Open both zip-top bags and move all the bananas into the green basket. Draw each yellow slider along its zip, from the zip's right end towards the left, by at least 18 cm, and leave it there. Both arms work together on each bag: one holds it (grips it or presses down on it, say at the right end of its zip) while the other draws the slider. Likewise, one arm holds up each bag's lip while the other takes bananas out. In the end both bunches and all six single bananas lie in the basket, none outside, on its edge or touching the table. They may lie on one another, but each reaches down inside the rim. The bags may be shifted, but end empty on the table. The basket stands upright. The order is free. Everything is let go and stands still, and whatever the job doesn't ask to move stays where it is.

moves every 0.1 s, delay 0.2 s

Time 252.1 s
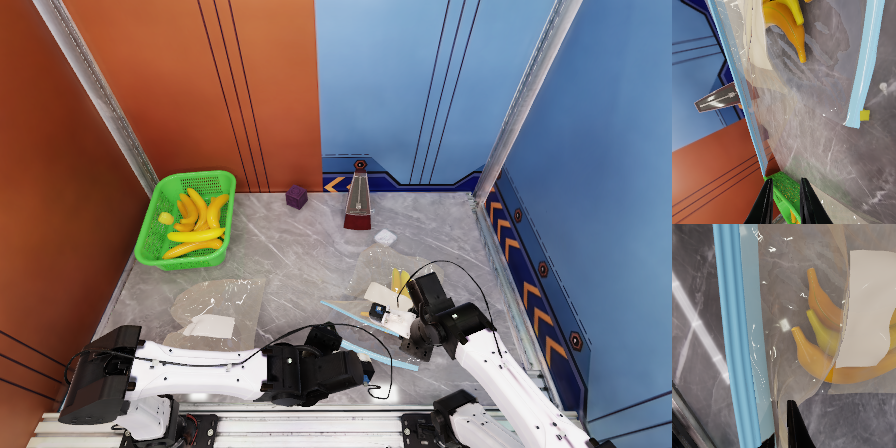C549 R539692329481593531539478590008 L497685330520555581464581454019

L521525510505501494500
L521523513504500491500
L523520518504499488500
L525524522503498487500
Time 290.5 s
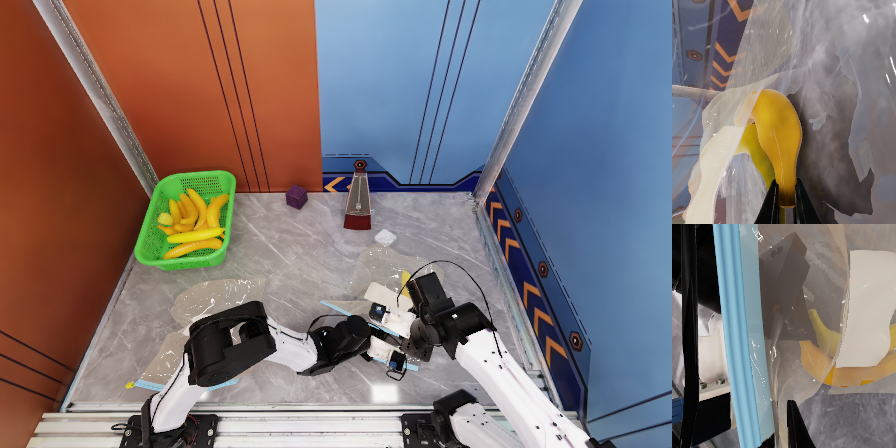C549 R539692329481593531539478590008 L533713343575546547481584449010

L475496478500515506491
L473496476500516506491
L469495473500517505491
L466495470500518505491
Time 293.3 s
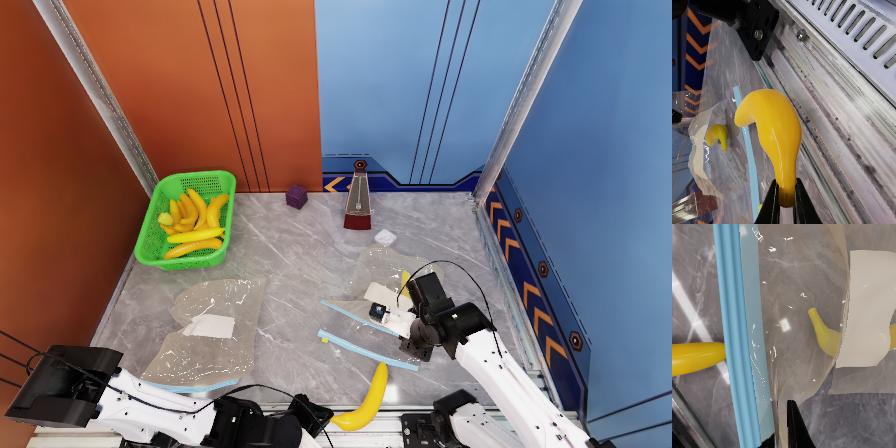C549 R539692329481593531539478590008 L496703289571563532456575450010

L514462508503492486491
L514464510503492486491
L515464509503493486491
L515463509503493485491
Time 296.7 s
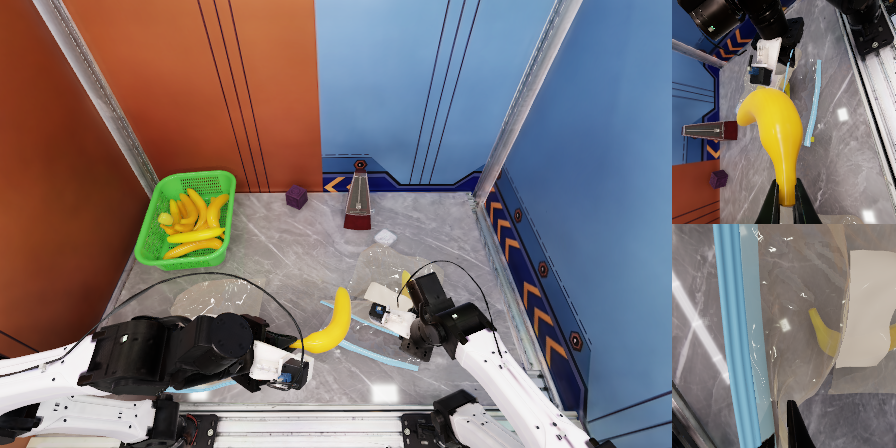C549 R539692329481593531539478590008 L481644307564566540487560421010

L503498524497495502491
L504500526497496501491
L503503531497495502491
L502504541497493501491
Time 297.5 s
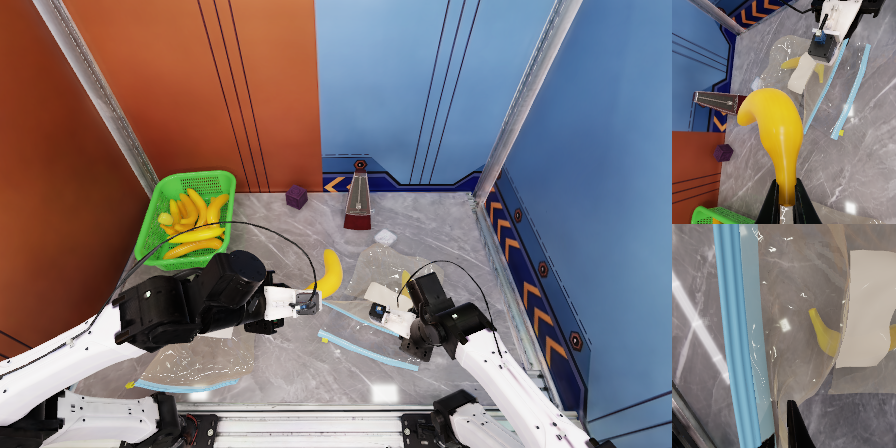C549 R539692329481593531539478590008 L481641330555567550505557418010

L500508531497496501491
L499509529497497501491
L497509532497497500491
L493511540497495500491
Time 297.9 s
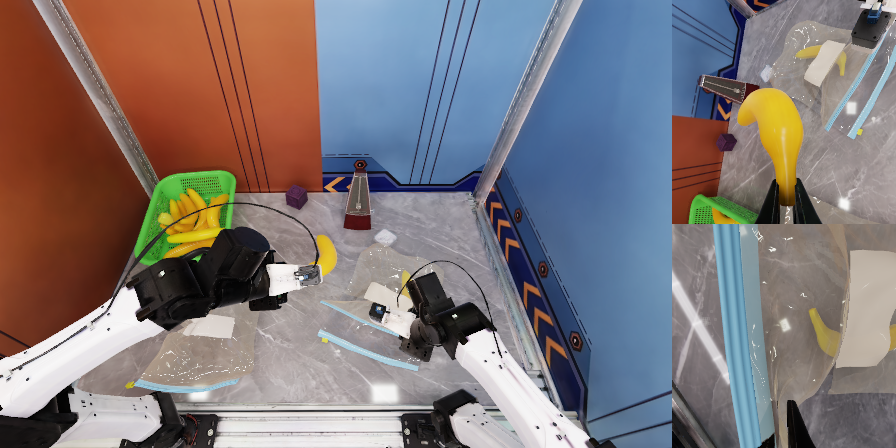C549 R539692329481593531539478590008 L479642343550568554514555418010

L496511531497497500491
L496511529497498500491
L494511531497497499491
L490511539497495499491
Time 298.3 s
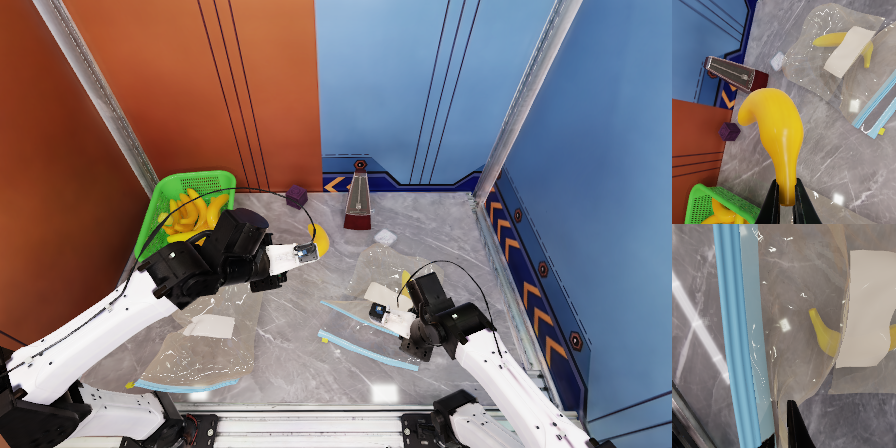C549 R539692329481593531539478590008 L476645353546569556520553418010

L493511531497497500491
L492512530497498499491
L489511531497498498491
L484512537497496498491
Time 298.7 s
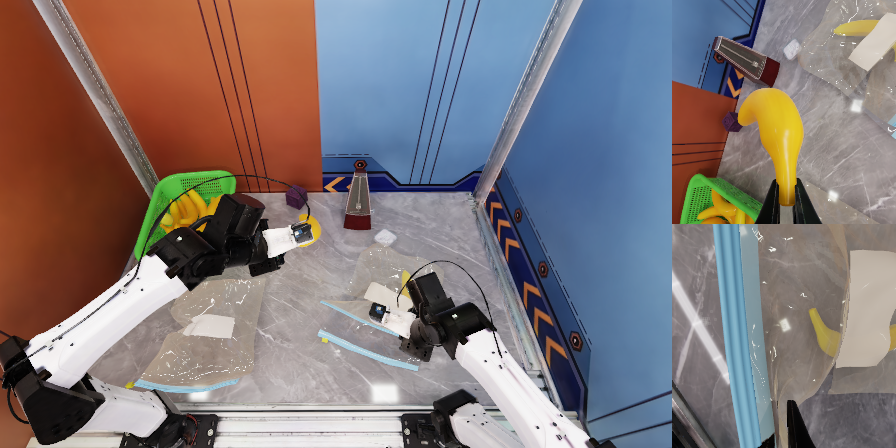C549 R539692329481593531539478590008 L472647365541570558528551419010

L490511529497498499491
L490512528497499499491
L488511529498499498491
L481512536498497497491
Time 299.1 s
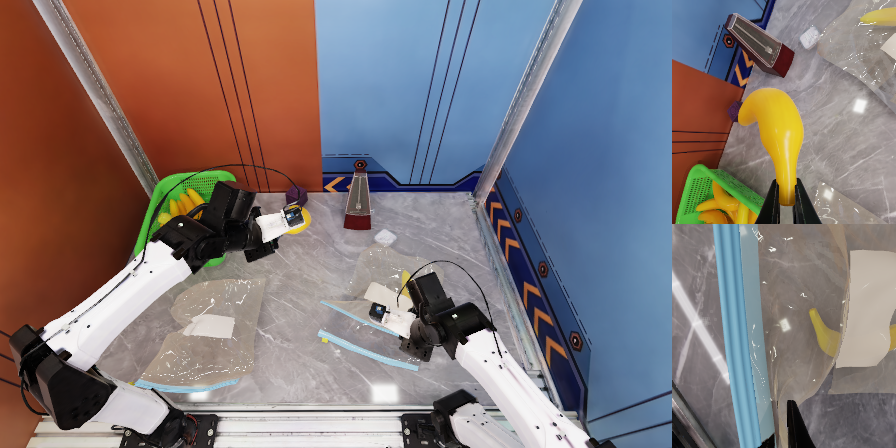C549 R539692329481593531539478590008 L466649375538570560534550420010

L486511529498498498491
L486512528498499498491
L485511529499499497492
L479512535499497496492
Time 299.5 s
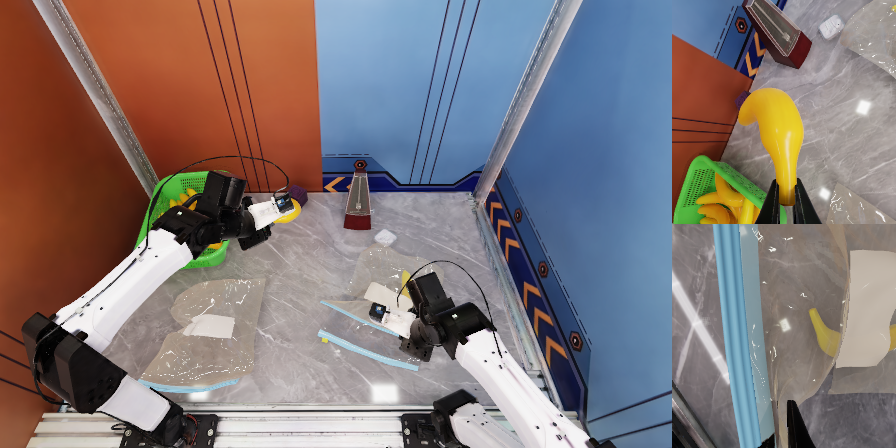C549 R539692329481593531539478590008 L460651385536570562541548423009

L484512528499498497492
L484512527499499497492
L482511527499499497492
L476512533500497497492
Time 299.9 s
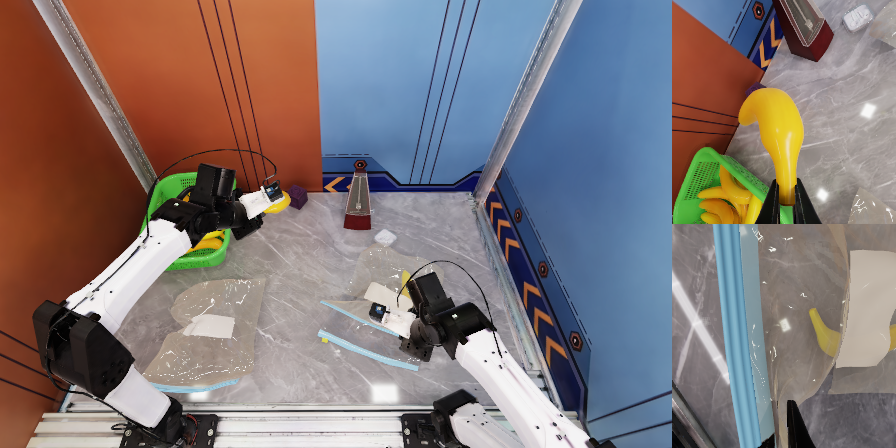C549 R539692329481593531539478590008 L453653394533568565547547426009

L481512526
L481514525500499497492
L479514526500499497492
L473514531501498496492
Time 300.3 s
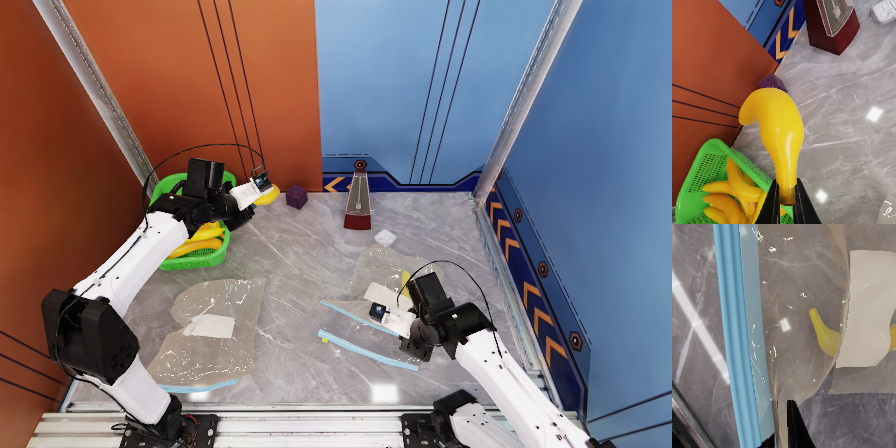C549 R539692329481593531539478590008 L446655401531567567552547429009

L479513525501499497492
L479515523501499497492
L478515524502499497492
L471518528502497497492
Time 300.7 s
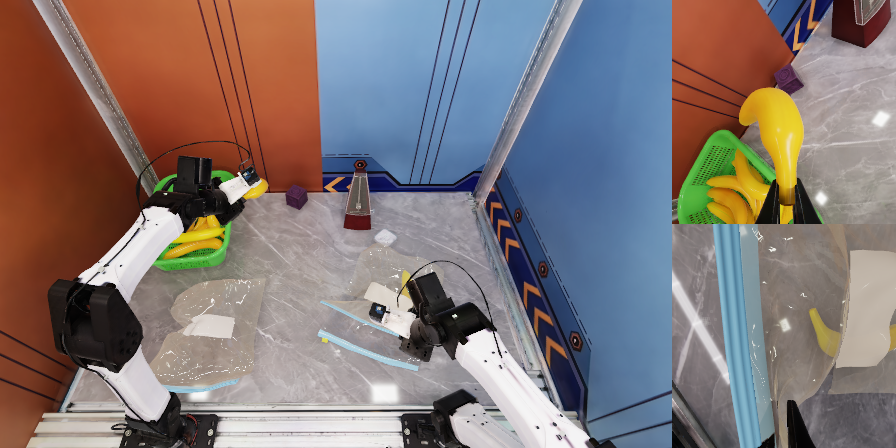C549 R539692329481593531539478590008 L436657410528565571558547434009

L476518523
L476519522501498498492
L475517522502498498492
L469518525503497498492
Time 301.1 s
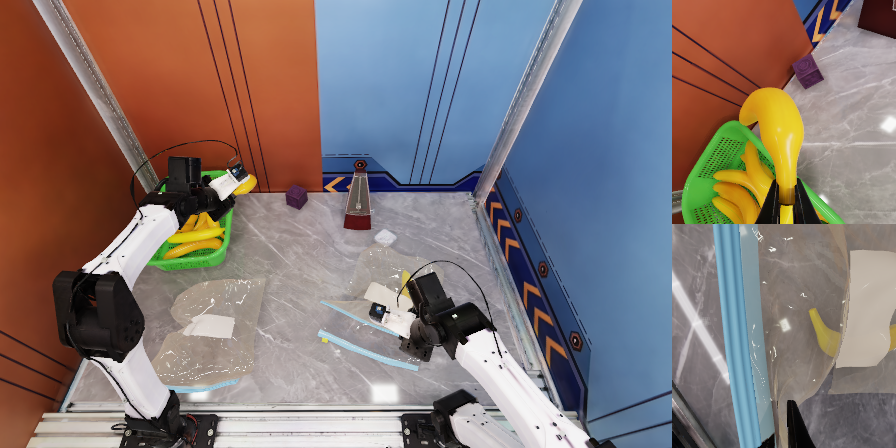C549 R539692329481593531539478590008 L427661417525563574563548439009

L474518521502498498492
L474521519502498498492
L474523519503498498492
L469527520503497498492
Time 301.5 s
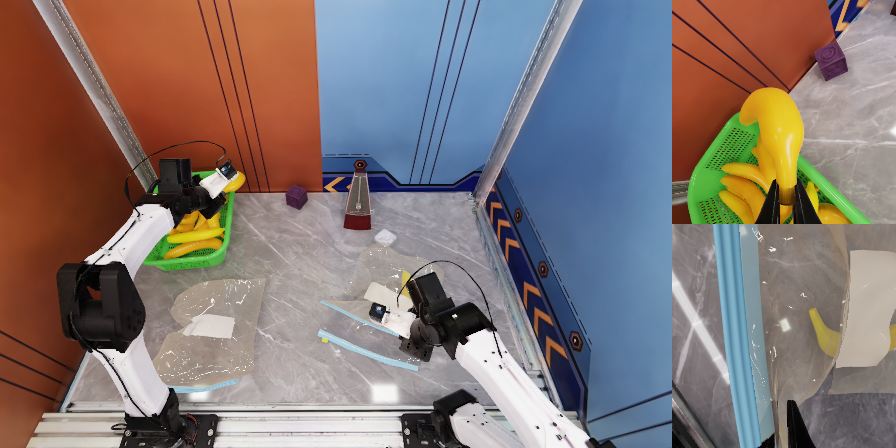C549 R539692329481593531539478590008 L419664422521561577567549444009

L474528515501498498492
L475538511499498498492
L476543509499498498492
L472549509499497497492
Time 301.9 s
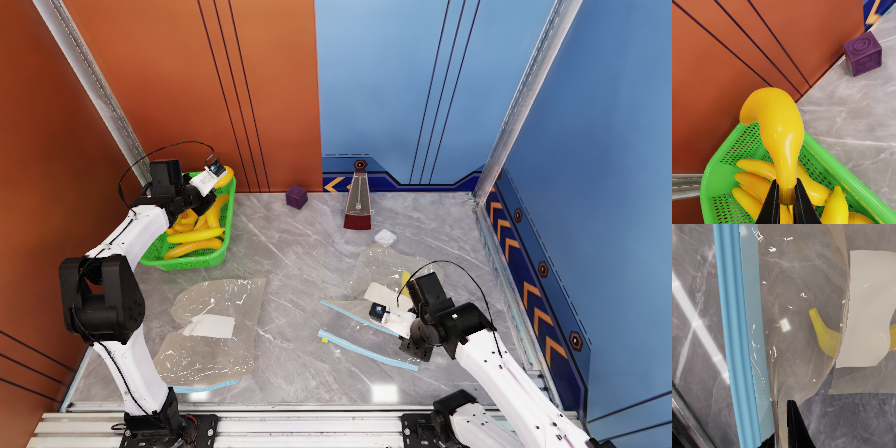C549 R539692329481593531539478590008 L409668428516555582570552451009

L477543506498498497492
L479546503497498497492
L483547501498499497492
L488541500498500497492
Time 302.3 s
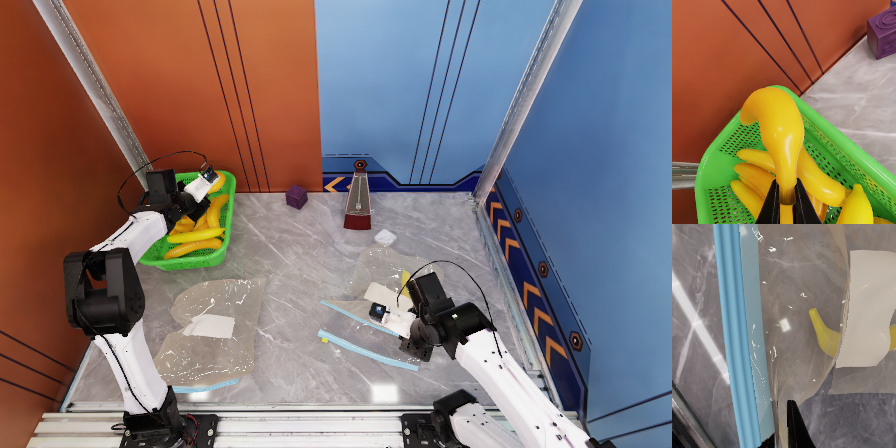C549 R539692329481593531539478590008 L401676430512555583573552455009

L490544498496500497492
L492542496495500497492
L495534495496501497492
L496530495496501497492
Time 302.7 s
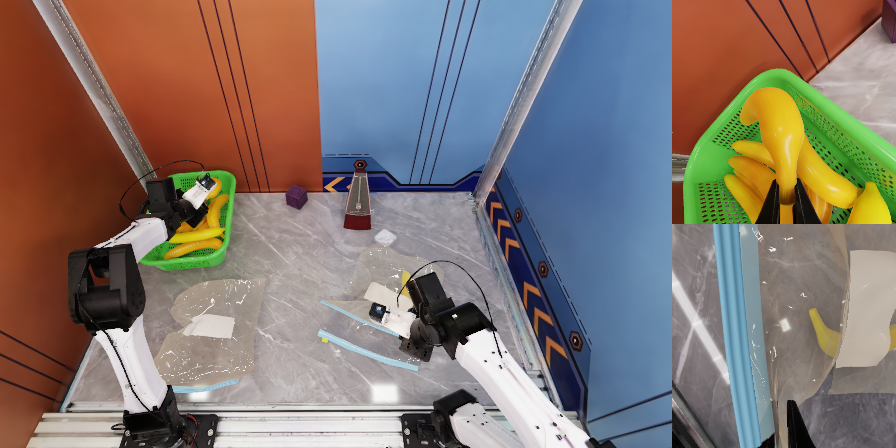C549 R539692329481593531539478590008 L398684431511555583574551457009

L497525495496502497517
L498523495496502497517
L499524494495502498513
L499525494494502498500
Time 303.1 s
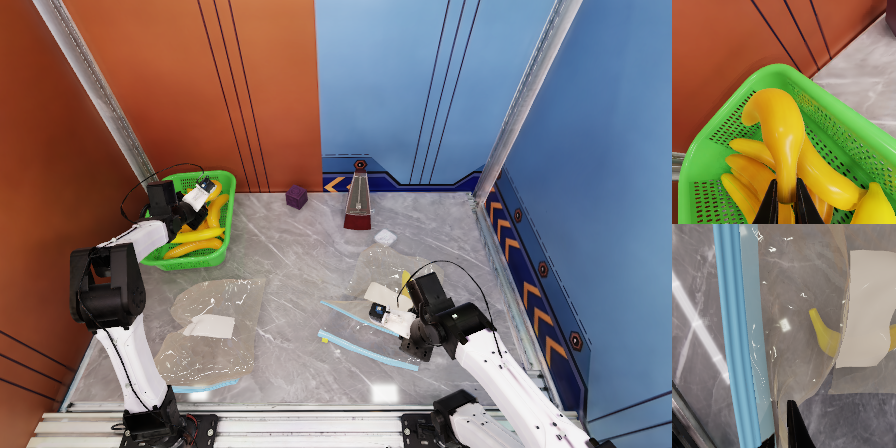C549 R539692329481593531539478590008 L397684431511553584575551457025

L499524494494501498500
L500518495496501499500
L500500489
L498483485
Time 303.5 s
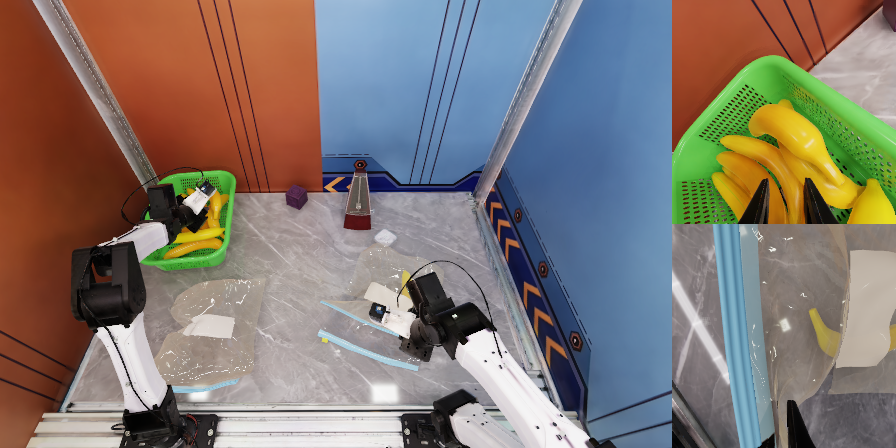C549 R539692329481593531539478590008 L397691430513557581575548455025

L497464483
L496444483
L498443489504501501500
L499441489504501501500
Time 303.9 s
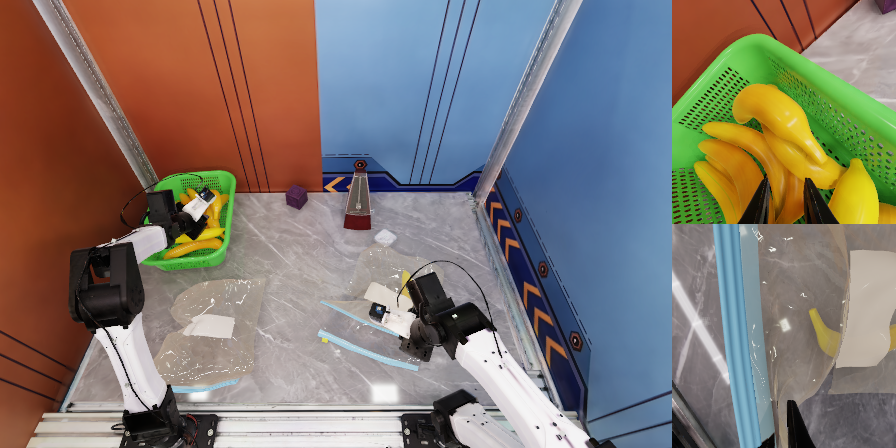C549 R539692329481593531539478590008 L396688425513560579576545453025

L499443489502501501500
L499442487
L499448490503501502500
L500449489504501502500
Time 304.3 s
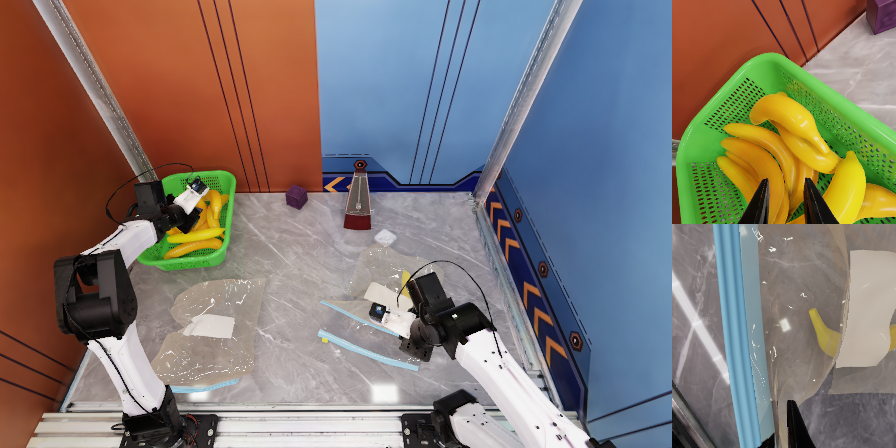C549 R539692329481593531539478590008 L395677423514560579576544453025

L500455488504501502500
L500457488503500502500
L499456490504500502500
L499455491505500502500
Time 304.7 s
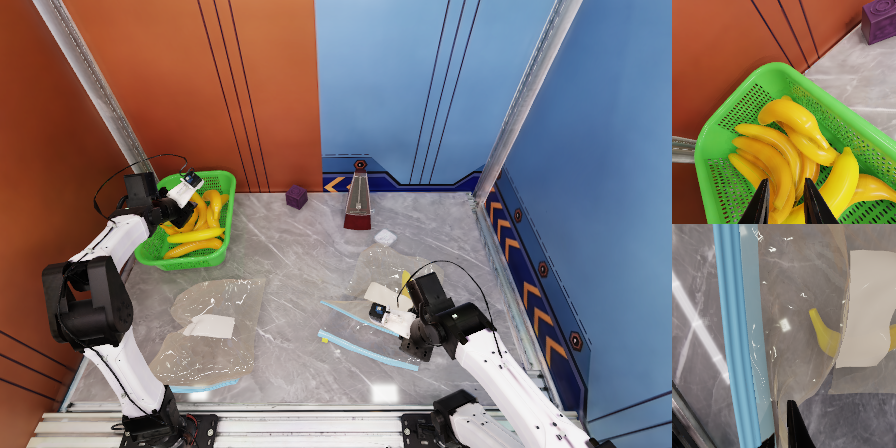C549 R539692329481593531539478590008 L395672420514561578576544452025

L499458492505500502500
L500461492505500502500
L500462493505501502500
L500462493505501502500
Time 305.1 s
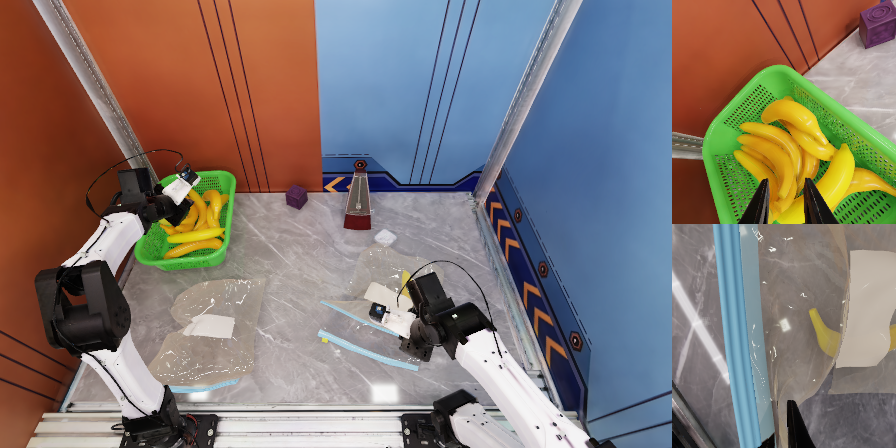C549 R539692329481593531539478590008 L395668418514561578576544452025

L500461493506501502500
L500462494506500502500
L501464495506500502500
L501467496506500502500
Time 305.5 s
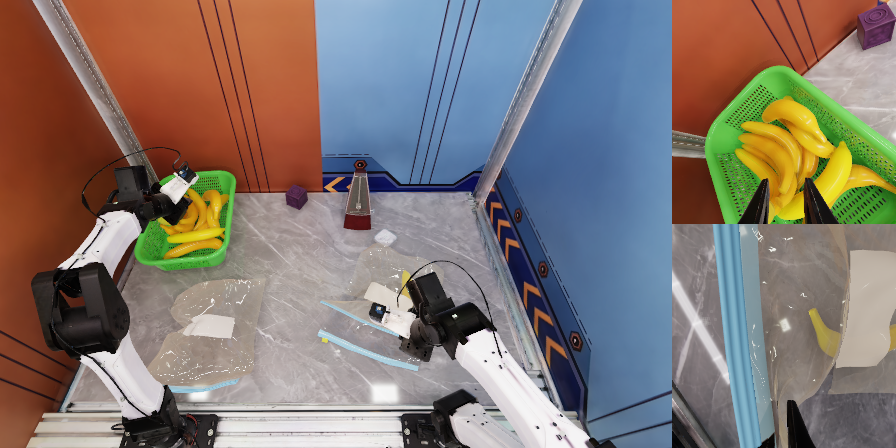C549 R539692329481593531539478590008 L395665417514561578576544452025

L500469497506500502500
L500469497506500502500
L500469497506500502500
L500471498506500502500
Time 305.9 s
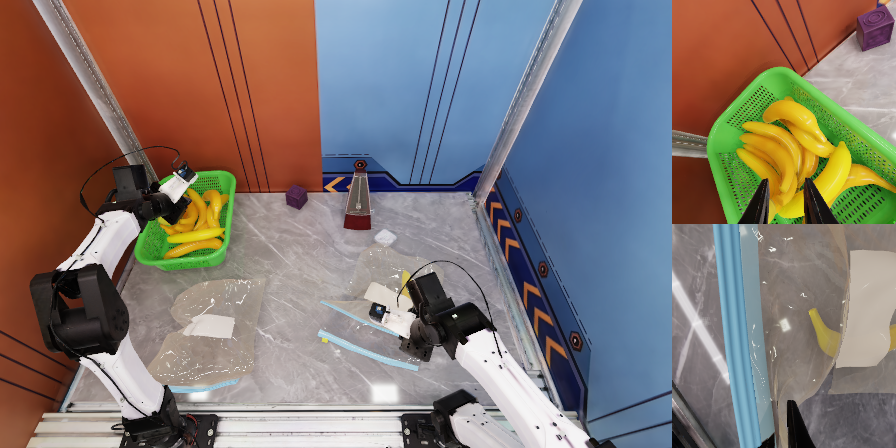C549 R539692329481593531539478590008 L395664417514561578576544452025

L500480499504500502500
L500494500
L500505500
L500509500
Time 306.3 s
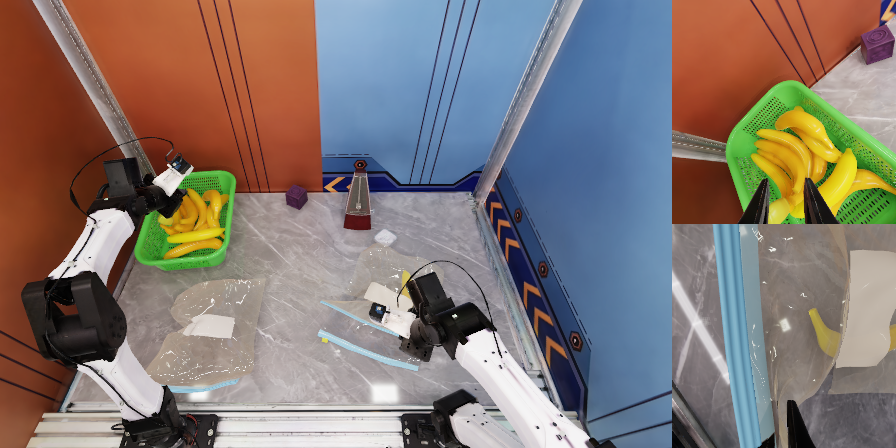C549 R539692329481593531539478590008 L395655417513555582575548455025

L500508501
L499507501
L499507501
L500506501
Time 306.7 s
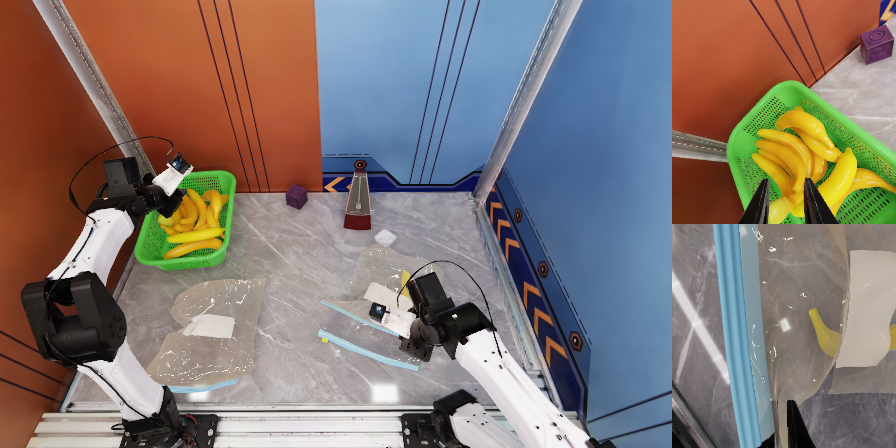C549 R539692329481593531539478590008 L395655416513556582575548455025

L500506501
L500506501
L500506501
L514505496498503501500
L529503491498505503500
L539501485497506504500
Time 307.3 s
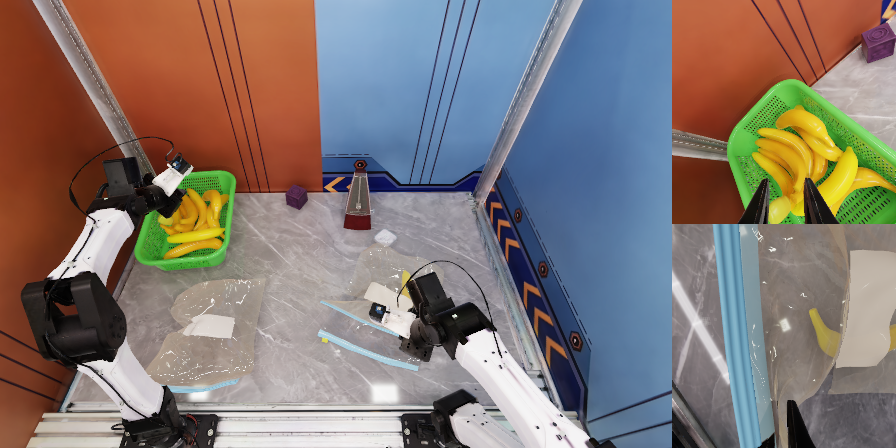C549 R539692329481593531539478590008 L395656416513557582575548455025

L535498485498506503500
L533488482500505504500
L532483480502505504500
L537484477501505505500
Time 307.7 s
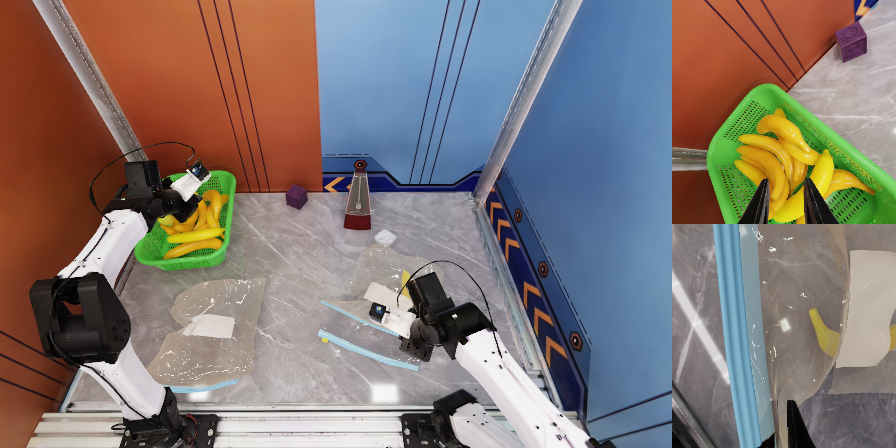C549 R539692329481593531539478590008 L407659414517561577570548447025

L532487481501505504500
L532489481501505504500
L530492479501504504500
L535492476501505505500
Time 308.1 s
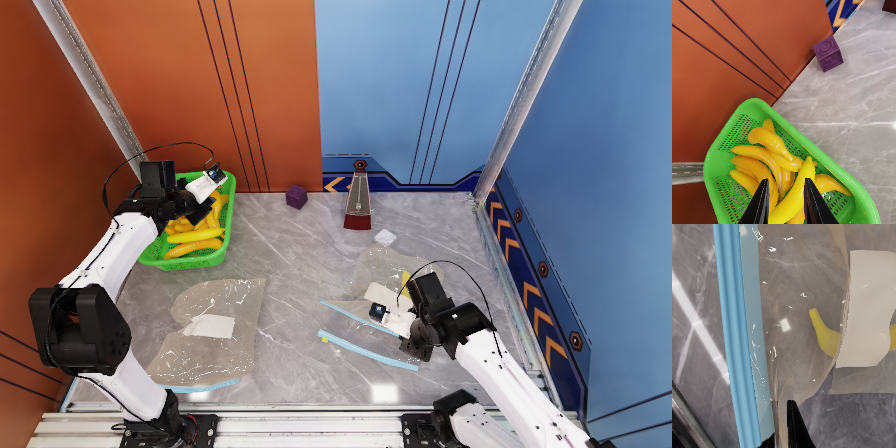C549 R539692329481593531539478590008 L418657410519561577564551443025

L529490480501504504500
L529488480502504503500
L528489478502504504500
L534491474502505504500
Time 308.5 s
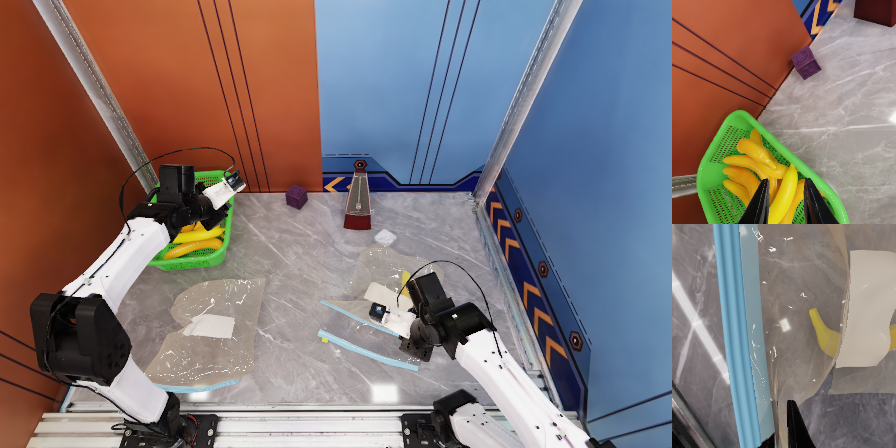C549 R539692329481593531539478590008 L430657404521563575558553438025

L528490478502504503500
L526490478502504503500
L526491477502503503500
L531493473502504503500
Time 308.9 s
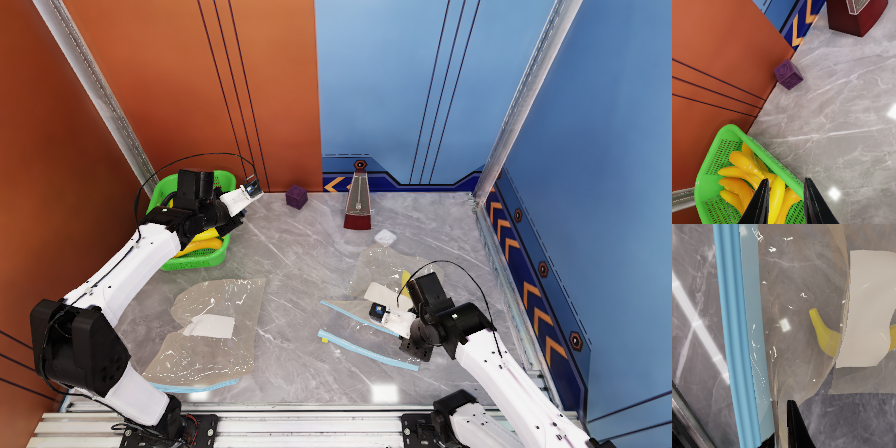C549 R539692329481593531539478590008 L441656399524564573552556435025

L526493476502504502500
L524492476503504502500
L523492475503503502500
L528493471503504502500
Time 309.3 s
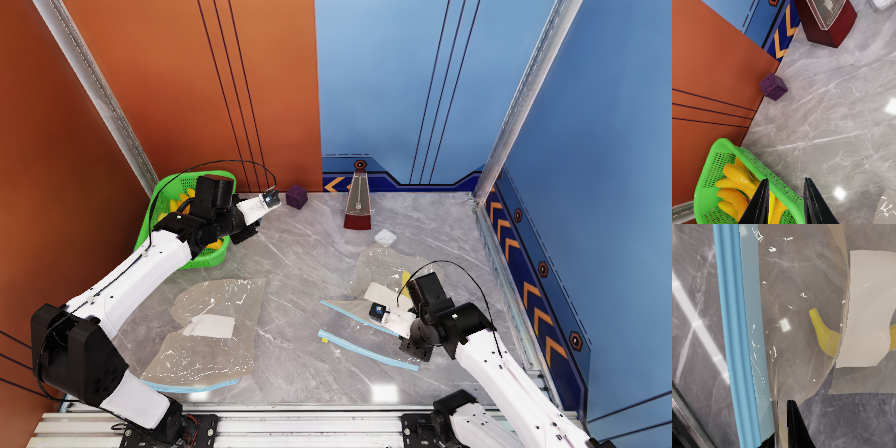C549 R539692329481593531539478590008 L452657392526564572544559432025

L523492476503504501500
L522492475502504501500
L522494474502503502500
L526496469502504502500
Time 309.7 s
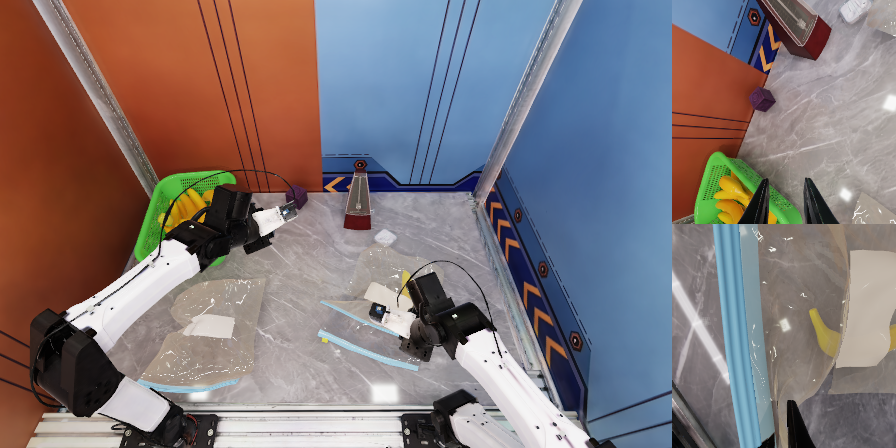C549 R539692329481593531539478590008 L462657385529564571537561430025

L521496473502504501500
L517496473502504501500
L517496472502504501500
L522498467502506502500
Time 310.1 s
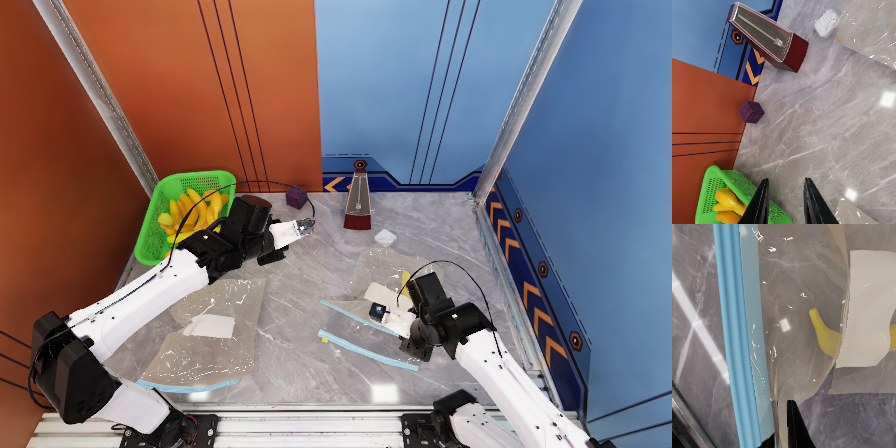C549 R539692329481593531539478590008 L470658378532565569529562427025

L518497472502505501500
L516498472502505502500
L515500471502505502500
L519501466502506503500
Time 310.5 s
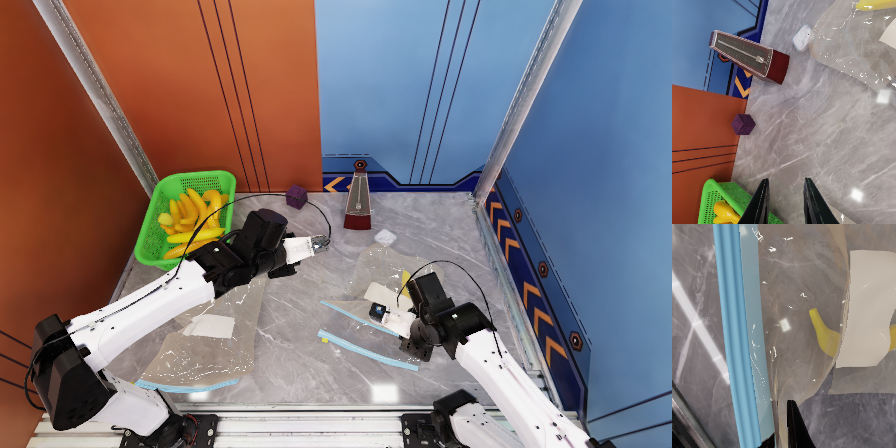C549 R539692329481593531539478590008 L479660368536566566520564426025

L515500471502505502500
L513501472502505502500
L512503471502506502500
L515505466502508503500
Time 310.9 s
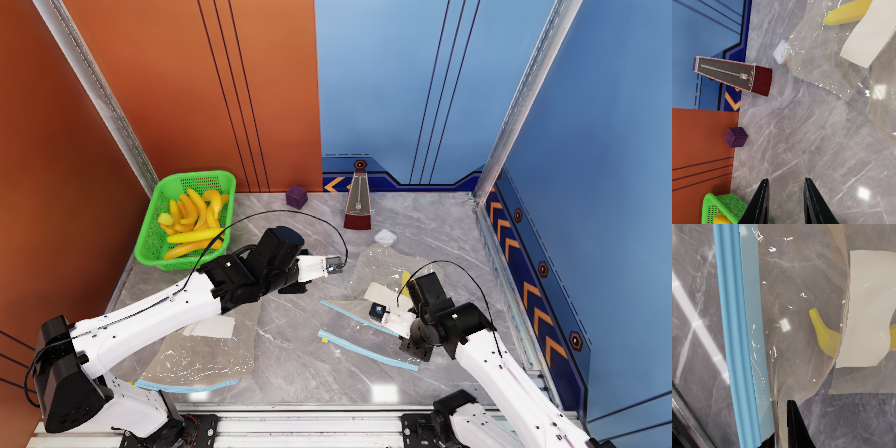C549 R539692329481593531539478590008 L487662358538567563510565425025

L512501472502507501500
L511502473503507502500
L512505472504507502500
L515507467504509503500
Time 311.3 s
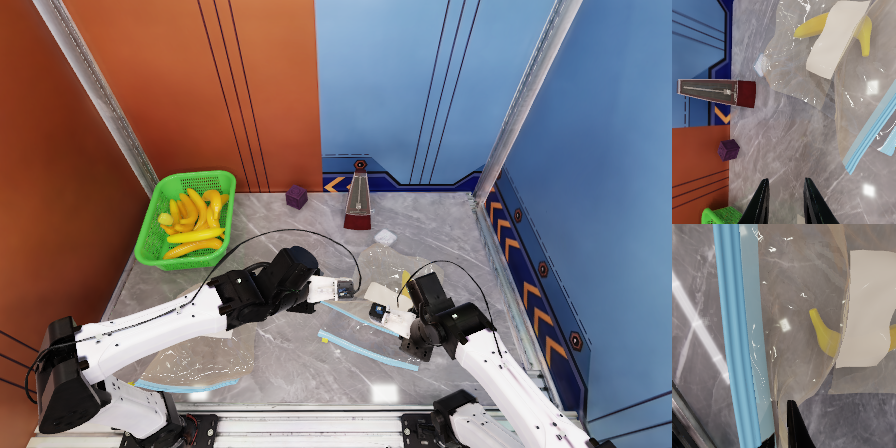C549 R539692329481593531539478590008 L492667349541569559499565424025

L513503473504508501500
L513504477504507501500
L514509477505508501500
L517515472506510502500
